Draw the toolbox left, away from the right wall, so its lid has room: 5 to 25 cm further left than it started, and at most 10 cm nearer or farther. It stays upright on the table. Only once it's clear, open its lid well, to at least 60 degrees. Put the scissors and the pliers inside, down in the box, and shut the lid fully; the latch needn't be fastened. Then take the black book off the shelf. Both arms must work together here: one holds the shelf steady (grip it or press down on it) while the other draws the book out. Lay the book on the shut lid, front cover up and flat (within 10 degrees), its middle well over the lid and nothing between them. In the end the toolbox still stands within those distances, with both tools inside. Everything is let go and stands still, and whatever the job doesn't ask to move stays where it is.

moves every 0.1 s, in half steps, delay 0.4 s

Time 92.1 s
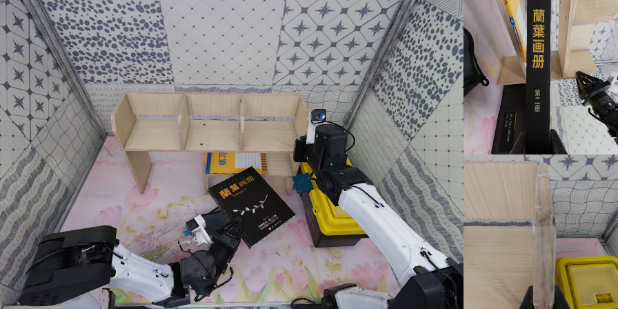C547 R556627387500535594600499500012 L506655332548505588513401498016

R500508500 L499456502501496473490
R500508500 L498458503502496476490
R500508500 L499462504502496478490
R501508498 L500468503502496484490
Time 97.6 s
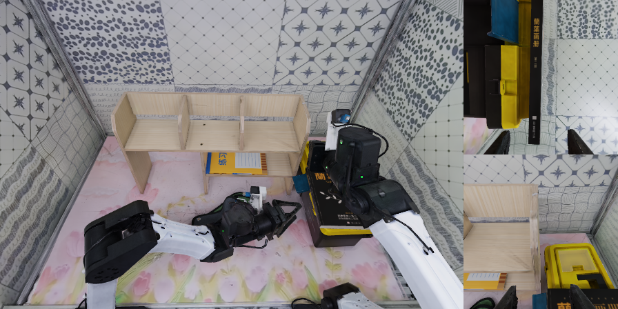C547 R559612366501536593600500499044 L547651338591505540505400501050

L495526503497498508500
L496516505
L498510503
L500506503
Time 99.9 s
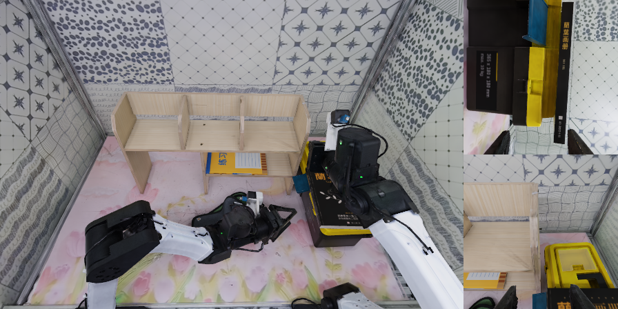C547 R559612366501536593600499499044 L545659338590515541514401505050

done
